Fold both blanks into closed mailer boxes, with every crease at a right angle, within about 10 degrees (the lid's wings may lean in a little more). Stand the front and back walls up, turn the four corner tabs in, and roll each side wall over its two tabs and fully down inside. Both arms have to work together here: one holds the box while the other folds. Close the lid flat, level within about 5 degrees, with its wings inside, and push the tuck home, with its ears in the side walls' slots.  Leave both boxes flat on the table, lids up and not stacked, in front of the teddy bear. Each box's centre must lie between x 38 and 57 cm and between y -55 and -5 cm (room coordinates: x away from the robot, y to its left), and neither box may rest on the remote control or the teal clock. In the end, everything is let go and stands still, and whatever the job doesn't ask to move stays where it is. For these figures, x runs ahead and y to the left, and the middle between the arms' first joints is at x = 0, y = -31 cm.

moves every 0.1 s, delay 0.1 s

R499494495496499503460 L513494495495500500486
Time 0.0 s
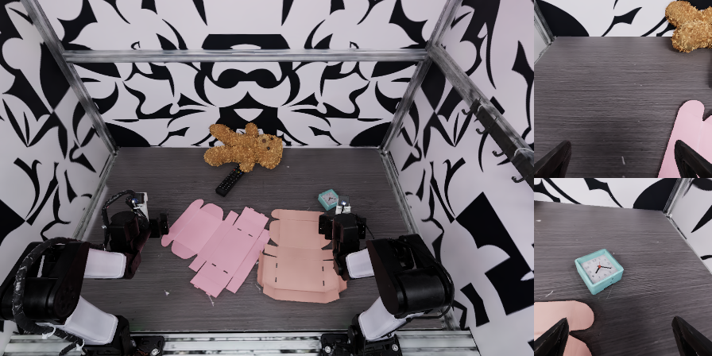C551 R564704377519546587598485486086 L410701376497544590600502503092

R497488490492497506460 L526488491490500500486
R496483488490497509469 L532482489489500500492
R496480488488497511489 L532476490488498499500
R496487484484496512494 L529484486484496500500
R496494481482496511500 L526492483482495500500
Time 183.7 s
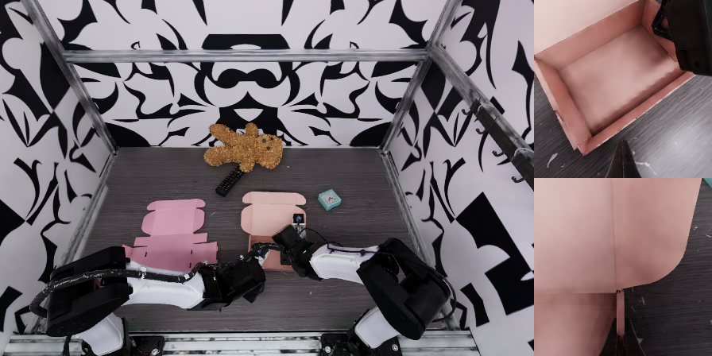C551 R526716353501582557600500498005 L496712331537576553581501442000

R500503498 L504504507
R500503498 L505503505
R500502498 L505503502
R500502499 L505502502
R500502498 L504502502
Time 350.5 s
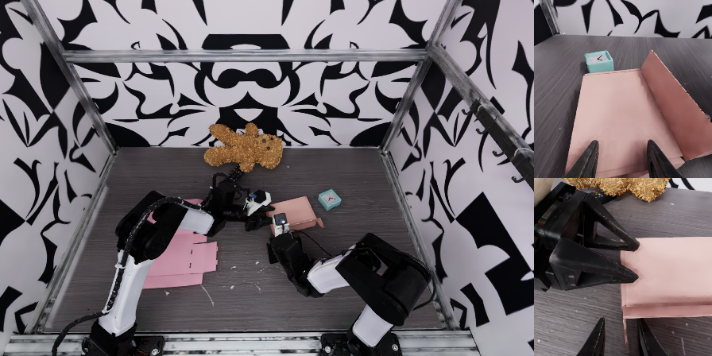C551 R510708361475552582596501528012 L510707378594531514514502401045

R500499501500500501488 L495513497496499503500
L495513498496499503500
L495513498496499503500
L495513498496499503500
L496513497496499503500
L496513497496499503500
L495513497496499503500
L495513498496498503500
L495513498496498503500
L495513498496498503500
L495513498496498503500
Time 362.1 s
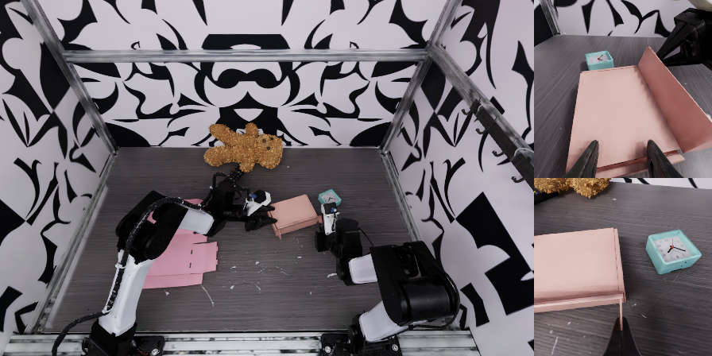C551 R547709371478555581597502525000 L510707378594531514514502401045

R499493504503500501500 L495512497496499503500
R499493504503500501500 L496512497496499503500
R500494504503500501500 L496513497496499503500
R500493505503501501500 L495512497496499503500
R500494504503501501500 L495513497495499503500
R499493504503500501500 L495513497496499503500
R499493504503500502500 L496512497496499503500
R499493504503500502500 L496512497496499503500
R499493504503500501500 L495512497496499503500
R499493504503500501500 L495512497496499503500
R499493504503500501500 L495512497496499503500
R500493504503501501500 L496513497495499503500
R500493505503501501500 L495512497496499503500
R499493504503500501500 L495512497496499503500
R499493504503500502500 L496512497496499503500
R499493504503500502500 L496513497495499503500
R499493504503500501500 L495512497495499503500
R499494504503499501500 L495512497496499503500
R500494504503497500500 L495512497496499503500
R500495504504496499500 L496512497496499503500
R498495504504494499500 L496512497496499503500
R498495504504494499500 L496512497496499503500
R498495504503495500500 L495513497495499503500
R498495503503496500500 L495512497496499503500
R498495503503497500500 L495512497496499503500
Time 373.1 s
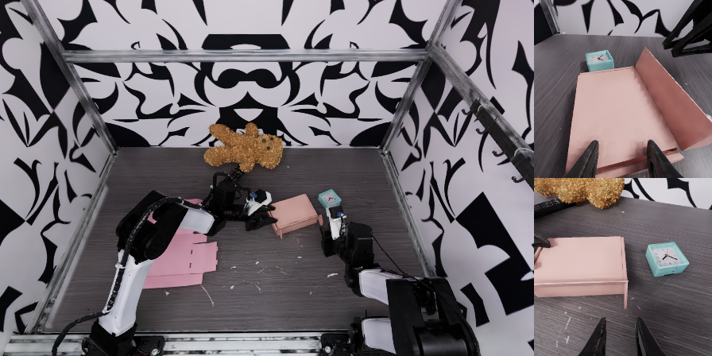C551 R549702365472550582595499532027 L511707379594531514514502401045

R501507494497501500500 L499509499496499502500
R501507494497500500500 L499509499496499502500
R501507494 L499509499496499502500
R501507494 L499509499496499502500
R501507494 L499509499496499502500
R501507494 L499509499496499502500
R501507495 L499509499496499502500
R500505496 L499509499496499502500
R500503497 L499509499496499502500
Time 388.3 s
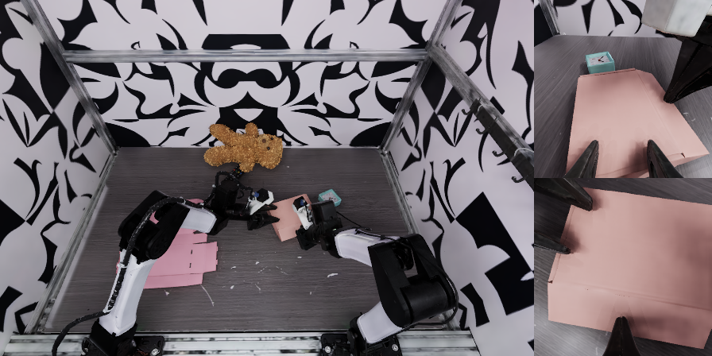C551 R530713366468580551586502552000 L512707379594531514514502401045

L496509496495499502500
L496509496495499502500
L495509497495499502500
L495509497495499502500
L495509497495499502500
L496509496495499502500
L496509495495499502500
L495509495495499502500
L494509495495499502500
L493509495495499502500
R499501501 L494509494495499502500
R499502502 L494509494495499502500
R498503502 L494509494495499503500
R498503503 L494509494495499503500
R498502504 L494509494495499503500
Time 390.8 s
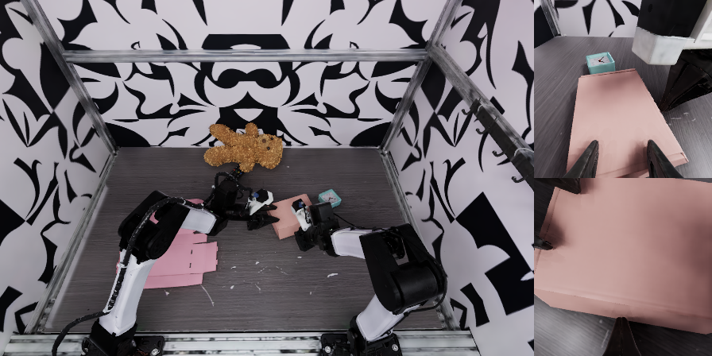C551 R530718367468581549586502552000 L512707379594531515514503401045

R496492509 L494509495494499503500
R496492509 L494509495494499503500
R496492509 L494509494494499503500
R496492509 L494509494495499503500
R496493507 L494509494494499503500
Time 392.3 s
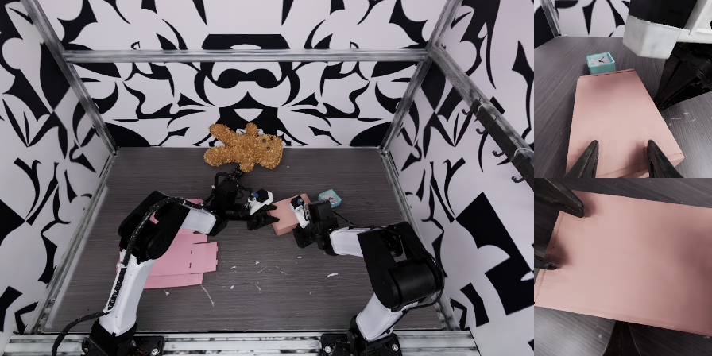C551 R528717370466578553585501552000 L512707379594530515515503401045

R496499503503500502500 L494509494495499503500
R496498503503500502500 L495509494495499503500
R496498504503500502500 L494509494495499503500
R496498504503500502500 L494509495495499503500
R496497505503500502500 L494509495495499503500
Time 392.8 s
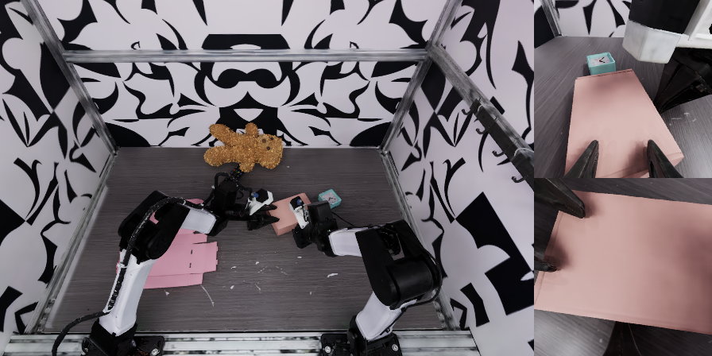C551 R528717371466577554585502552000 L512707380594530515515503401045

R496497505504500502500 L494509494494499503500
R496496505504499502500 L494509494494499503500
R496496505504499502500 L494509494494500503500
R496496504503499502500 L494509494495500503500
R496496504503499502500 L495509494495500503500
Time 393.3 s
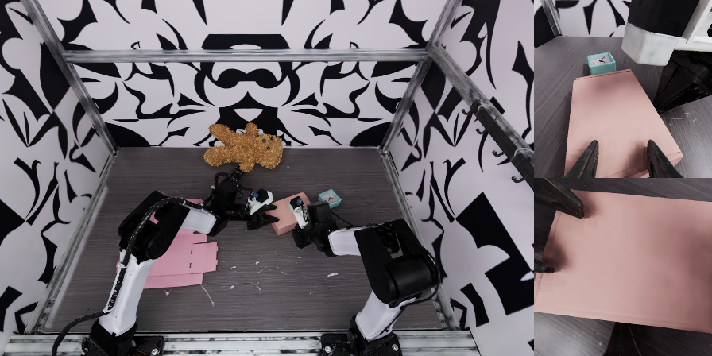C551 R527717371466577554585502552000 L512707380594530515515503401045

R496495504503499502500 L495510494495499503500
R496495504503500502500 L495510494495499503500
R496495504503500502500 L494510494494499503500
R496495504503499502500 L494509494494500503500
R496495504503499502500 L494509494495500503500
R496495504503499502500 L494509494495500503500
R496495504503499502500 L495510494495499503500
R496495504503499502500 L495509494495499503500
R497495504503499502500 L495509494495500503500
R497496503503499502500 L494509494494500503500
R497496503503500502500 L494510494494500503500
R498496502 L495510494494500503500
R498497502 L495510494495499503500
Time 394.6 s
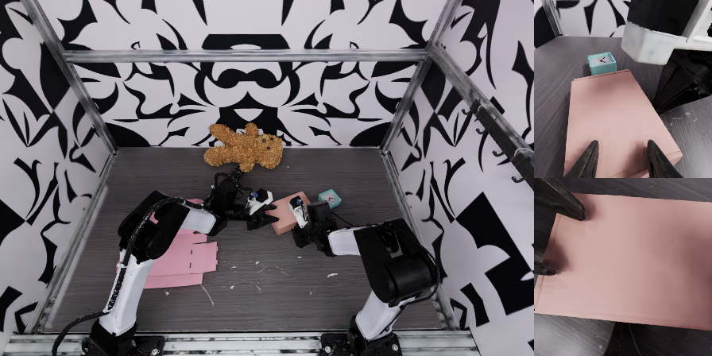C551 R527717372465576555585502552000 L512707380594530515515503401045

R498497501 L495510494494500503500
R498498501 L494510494494499503500
R499498500 L495509494494500503500
R499498500 L495510494494500503500
R499498500 L495510494494500503500
R499498500 L495509494494500503500
R499498500 L495510494494500503500
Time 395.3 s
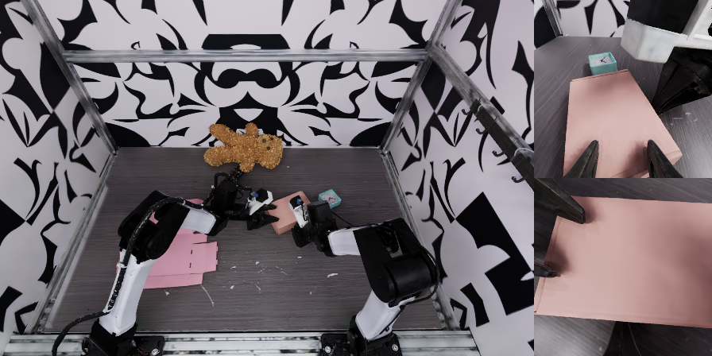C551 R527717372465576555585502552000 L512707380594530516515503401045

R499498500 L495510494494500503500
R499498500 L495510494494500503500
R499498500 L495510494494500503500
R499498500 L495510494494500503500
L495510494494500503500
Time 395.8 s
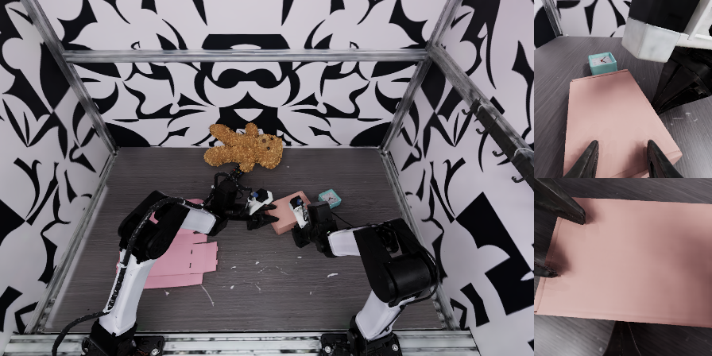C551 R527717372465575556586502552000 L511707380594530516515503401045

R508495497501497500500 L495510494494500503500
R516491495501494500500 L495510494494500503500
R524487492501491500500 L495510494494500503500
R531490489500491499500 L495510494494500503500
R538496486499492499500 L495510494494500503500
R542504483497493500500 L495510493494500503500
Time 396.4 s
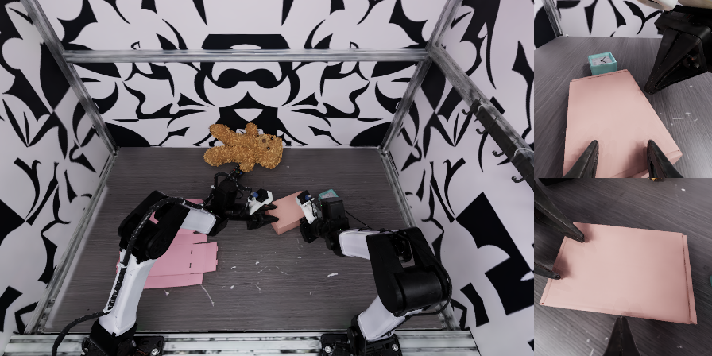C551 R533708374458568560582500558000 L511707380594530516516503401045

R532509483495495499500 L495510493494500503500
R528508484495494500500 L495510494494500503500
R524506484496494501500 L495510494494500503500
R526505485496495502500 L495510494494500503500
R520506487496497501500 L495510493494500503500
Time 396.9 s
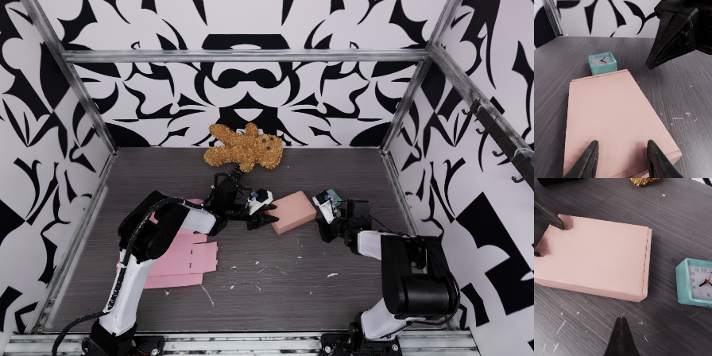C551 R546707374454564562580499560000 L511707380594530516516503401045

R514506487495496501500 L495510494494500503500
R512506487495497501500 L495510494494500503500
R516506488495498502500 L495510494494500503500
R515505490495499502500 L495510494494500503500
R512505490494498502500 L495510494494500503500
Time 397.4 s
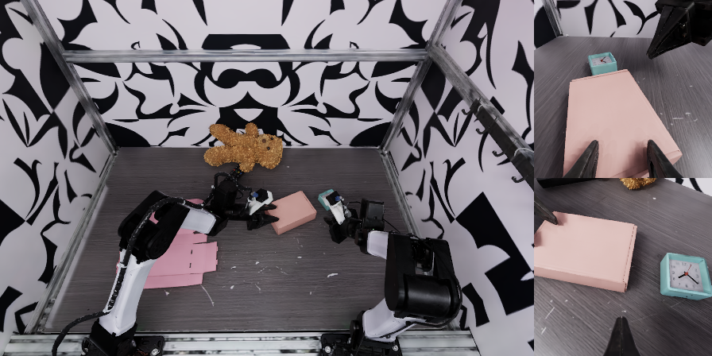C551 R552705374452561563578498562000 L511707380594530516516503401045

R510505491494498501500 L495510494494500503500
R511505491494499501500 L495510493494500503500
R511507490494499502500 L495510493494500503500
R509508490493500502500 L495510494494500503500
R506509490493500502500 L495510494494500503500
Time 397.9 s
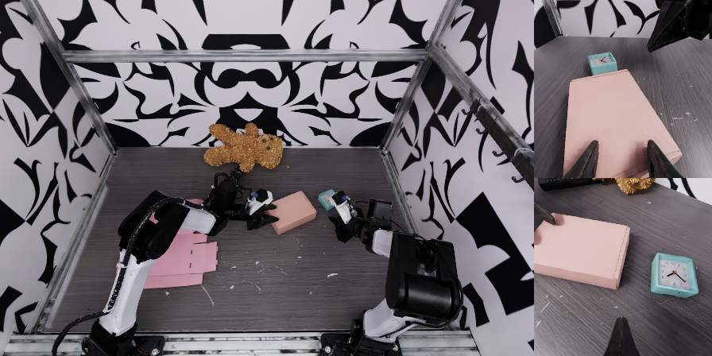C551 R555704374451560563578497563000 L511707380594530516516503401045

R504510490492500501500 L495510494494500503500
R504510490492500501500 L495510494494500503500
R504510490492500501500 L495510494494500503500
R504510491492501501500 L495510494494500503500
R504510491492501502500 L495510494494500503500
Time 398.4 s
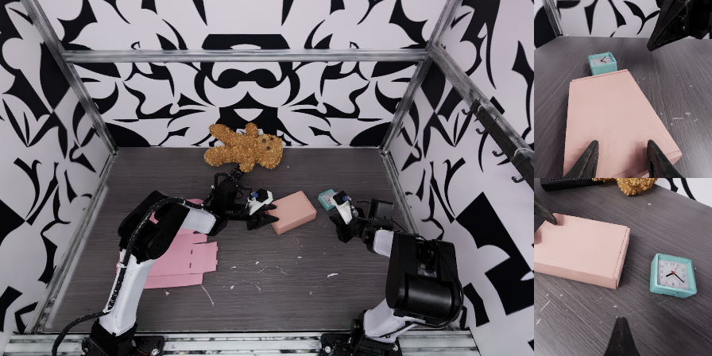C551 R555704374450559563577497564000 L511707380594530516516503401045

R504510491492501502500 L495510494494500503500
R504510491492501501500 L495510493494500503500
R505510491492501501500 L495510493494500503500
R505510491492501501500 L495510494494500503500
R505510491492501501500 L495510494494500503500
R504510491492501501500 L495510494494500503500
R505511491491501501500 L495510493494500503500
R504511491491501501500 L495510494494500503500
R504511491492501501500 L495510494494500503500
R504511490491501501500 L495510494494500503500
R504512490491501502500 L495510494494500503500
R504512490491501502500 L495510494494500503500
R504511490492501501500 L495510494494500503500
R505511490492501501500 L495510494494500503500
R505512490491502501500 L495510494494500503500
R505512490492502501500 L495510494494500503500
R505512490491502501500 L495510493494500503500
R505512490492501501500 L495510494494500503500
R505512490492501501500 L495510494494500503500
R504512490492501501500 L495510494494500503500
R504512490491501501500 L495510494494500503500
R504512490491501501500 L495495494494500503500
R504512490491501501500 L495479494494500503500
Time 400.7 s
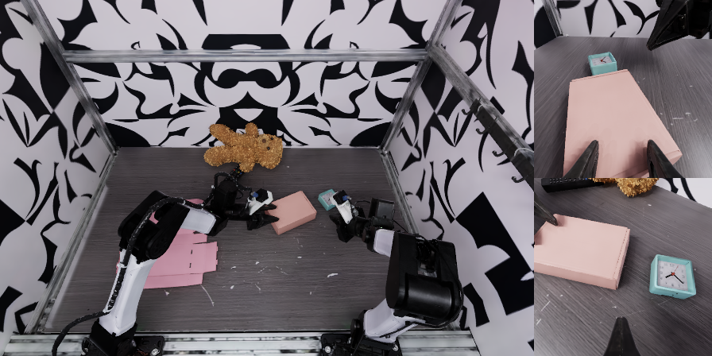C551 R555703374450559563577497564000 L511707380594530516516503401045

R504511490492502501500 L493465493495500503500
R504511490492502501500 L492452492496500502500
R504511491492501501500 L493446494
R504511491492501501500 L498447497504501496500
R504511491492501501500 L501450501507502493500
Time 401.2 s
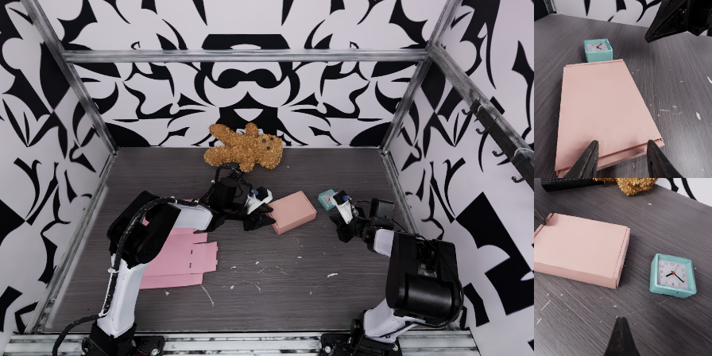C551 R555704374450560563577497564000 L508705376590541513518492402045

R503511491492501501500 L490448499505499493510
R502511491492501501500 L478442497503495493510
R502511491493501501500 L468433496502492493506
R503510491493501501500 L478432502505493491500
R503510491493501501500 L490439506507496490500
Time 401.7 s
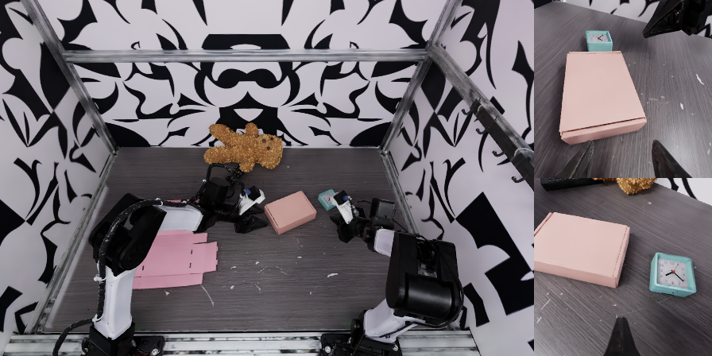C551 R555704374450560562577497564000 L499700373588545516525486404055

R499498486489504502540 L488446502504495491500
R495486481486507503540 L477448497500493493500
R491475476484509503530 L467439494499491493500
R494481480486508503506 L476436501503493492500
R493486476482509503500 L475443500503492492500
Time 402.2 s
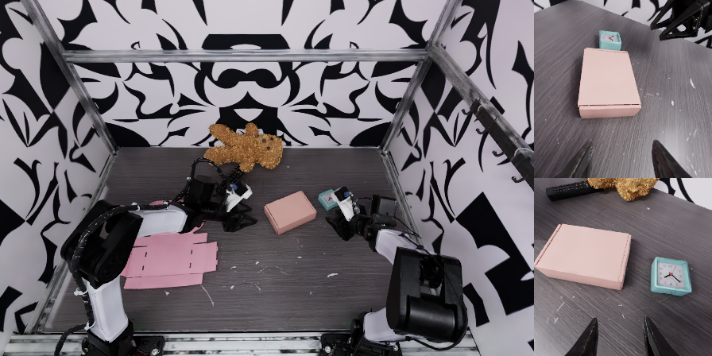C551 R553693372451560563579500561044 L490692371586546522534480408055

R494491473478511503500 L471456495500492493500
R491483470477512503500 L462463491497490494500
R485484469478513503500 L457460493498489494500
R480495467478513503500 L459458494499489494500
R477507464476514503500 L460462493499490494500
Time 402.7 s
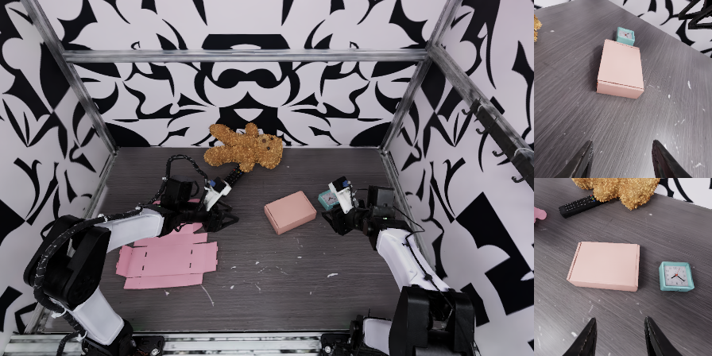C551 R544683365453566558583513554044 L473689367581551530549470418055

R488512471479512501500 L474466494501494494500
R488512474480514500500 L473469493501494494500
R484512474481514500500 L471470492500493494500
R475509472482514500500 L463469490499492494500
R485507478486513499500 L474467493502494494500
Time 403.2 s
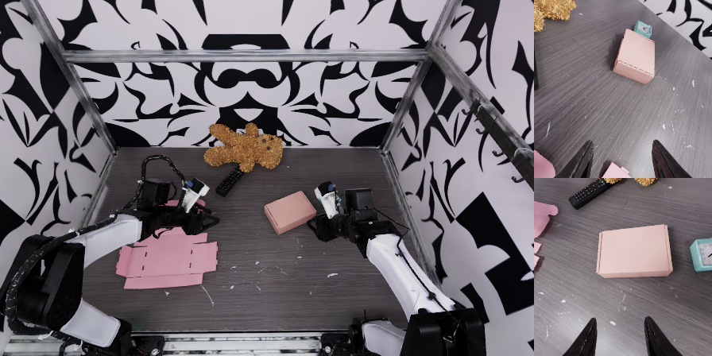C551 R533684357454573550586523545044 L459689364576555535560464428055

R488508480486515499500 L476468491501496494500
R486508480485515498500 L474471489500496494500
R479507476484515498500 L466472488499494494500
R488506482487513498500 L475471491503496494500
R491508483487515498500 L477472489503497495500
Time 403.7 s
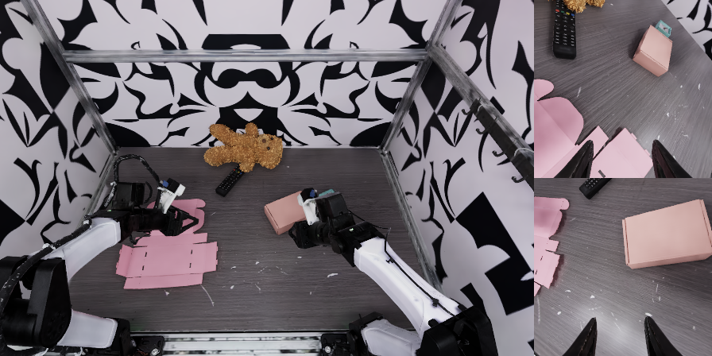C551 R521684349455578544588531536044 L444687362570560540570457442055

R489511482486516497500 L475473488502497495500
R479510477485515497500 L467473487501495495500
R487508483487513496500 L477471492504497495500
R491508485488514496500 L479469493504498496500
R489509484487515496500 L475467495505497496500
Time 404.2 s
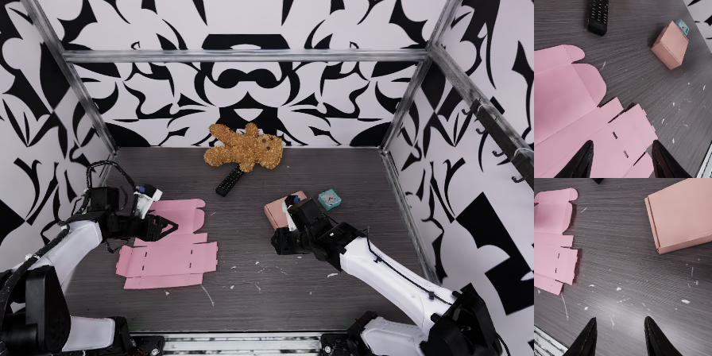C551 R511685343457581539590537523044 L432689356565565539575451456055

R481509479486515496500 L466466496504495496500
R489509484489512495500 L476467498507497497500
R503508492492511494500 L478470496505498497500
R514508498495509493500 L475473495504497497500
R516507499497507493500 L465474496502493497500
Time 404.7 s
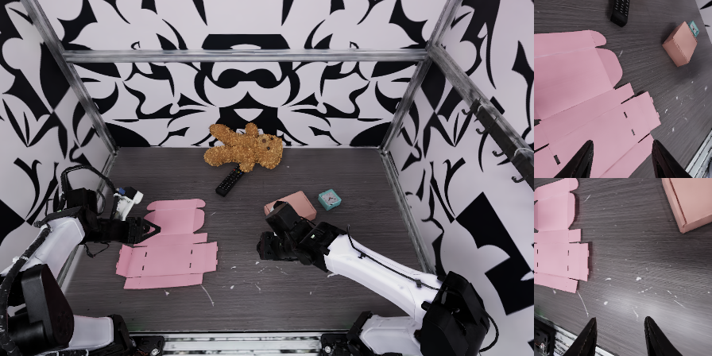C551 R502685338458584533590541511044 L416686351560569540580448470055

R515507499497505493500 L475476499504496497500
R514507499498504492500 L479485496504496498500
R514507499498504492500 L478493494503495499500
R514506499498504492500 L470499492501492500500
R514506500498504493500 L476497496502494501500
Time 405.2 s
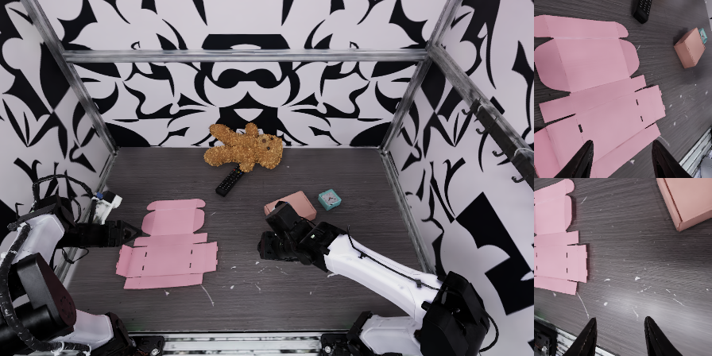C551 R502686338458584534591541510044 L406688348557571541581445481055

R514506500498503493500 L476500495501494502500
R513506499498503493500 L473502494501494503500
R513506499498503493500 L467505493500492503500
R513506499498503493500 L472502495501493503500
R513506499498503493500 L477500497502495503500
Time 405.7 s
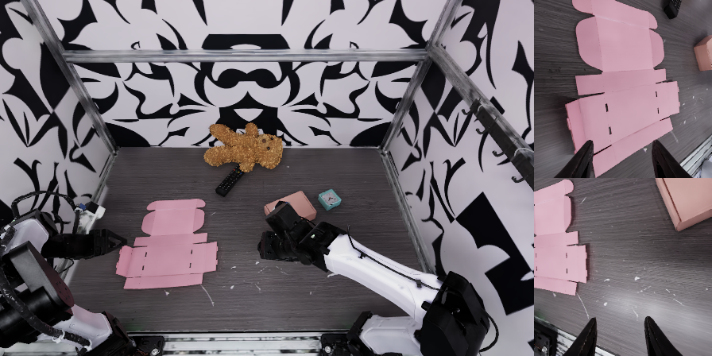C551 R502686338458584534591541509044 L395694342553575539583444495055

R513506499498503493500 L480497499503496503500
R513506499498503493500 L480497500503495503500
R512506499498502493500 L481496502503495503500
R510505499498502494500 L483493503504496504500
R510505499499502494500 L485492505505497504500
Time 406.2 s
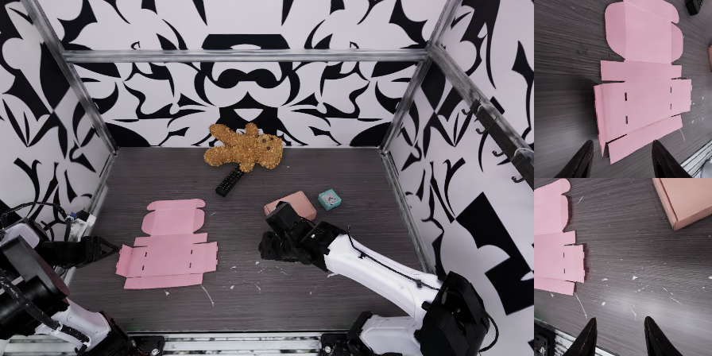C551 R503686338460585533591540509044 L390698339551577538583444502055

R510505499499502494500 L485491506505497504500
R510505499499502495500 L486491506505497503500
R510505499498502495500 L485491507505497503500
R510505499498502495500 L485490507506497504500
R509505498498502495500 L487488508506497504500
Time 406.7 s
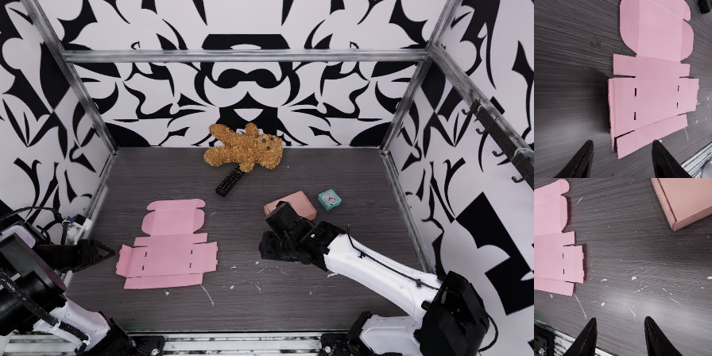C551 R503686338460585534592539508044 L387701337550579536583445506055

R509505499498502495500 L490487509507498504500
R509505499498502495500 L491486510507498503500
R509505499499501495500 L492486510508498503500
R509505499499501495500 L492486510508498503500
R509505499499501495500 L492486511508499503500
R509505499498502495500 L492486511508499503500
R509505498498502495500 L492486511508499503500
R508504499499502495500 L492485511508499503500
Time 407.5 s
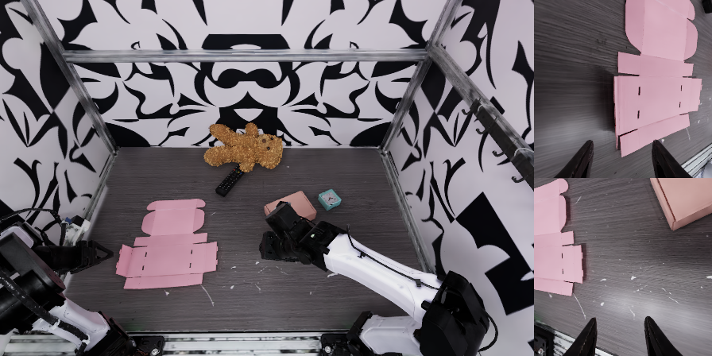C551 R504686338461586533592539508044 L386701337549579536583445507055

R507503499499501496500 L492485511508498503500
R507503500499501496500 L492485511508498503500
R507503500499501497500 L493485511507498503500
R506503499499501497500 L493485511507498503500
R506503499499501497500 L493485511507498503500
R506503499499501497500 L492485511507498503500
R506503499499501497500 L492485511507498503500
R506503499499501497500 L494486509507498503500
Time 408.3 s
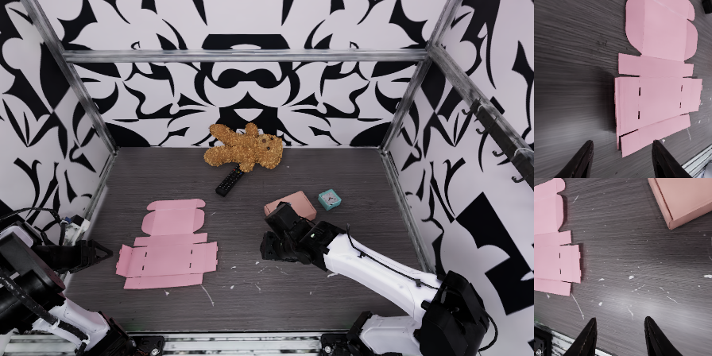C551 R504686338462586533592538508044 L386700337549579537584446506055

R506503500499501497500 L496488508506498502500
R505502500 L496488508506498502500
R503501501 L496488508506498502500
R502500501 L496488508506498502500
R502500501 L496488508506498502500
